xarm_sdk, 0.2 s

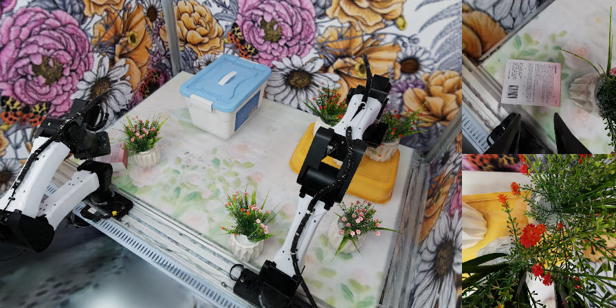R 498 -366 177, 44 -23 -87, -12 -97 20, 35. L 91 374 115, 41 37 -84, 71 -70 3, 45. Camera -265 -341 810, 59 35 -73, 51 -86 0
right.set_servo_cartesian([498.4, -365.5, 176.6, 167.0, -27.3, -1.2])
right.set_gripper_position(316)
left.set_servo_cartesian([90.9, 373.8, 114.8, 177.6, -33.3, 46.4])
left.set_gripper_position(401)

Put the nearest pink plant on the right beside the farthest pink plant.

right.set_servo_cartesian([489.6, -361.3, 212.7, 164.6, -30.5, 2.3])
right.set_gripper_position(322)
left.set_servo_cartesian([90.9, 373.7, 114.9, 177.6, -33.4, 46.5])
left.set_gripper_position(399)
